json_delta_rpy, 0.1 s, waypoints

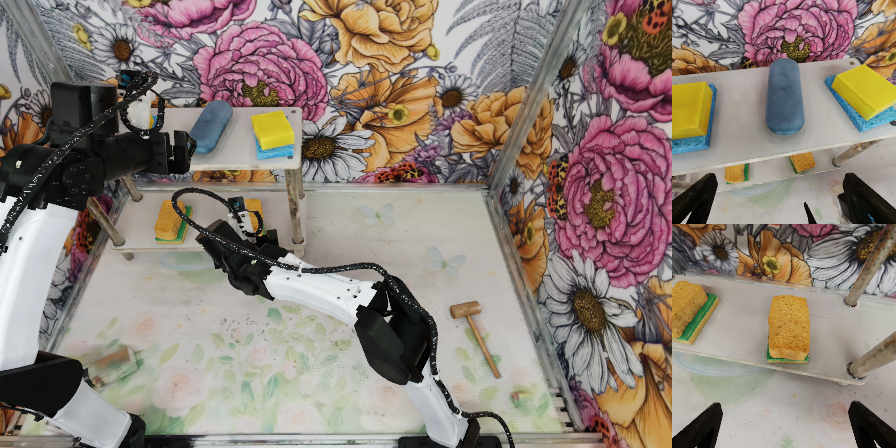R 392 116 189, 82 18 -55, 21 -98 -1, 93. L 407 216 446, 86 -14 -50, -16 -99 1, 93. Camera -139 -68 880, 64 -2 -77, -1 -100 1

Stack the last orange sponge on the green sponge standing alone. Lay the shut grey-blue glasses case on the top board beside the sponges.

{"right": {"position": {"x": -4.3, "y": -6.3, "z": -3.6}, "rotation": {"roll": -0.7, "pitch": -0.2, "yaw": -0.5}, "grip": 1.00}, "left": {"position": {"x": 1.6, "y": -2.0, "z": -7.6}, "rotation": {"roll": 0.3, "pitch": 0.5, "yaw": 0.0}, "grip": 1.00}}
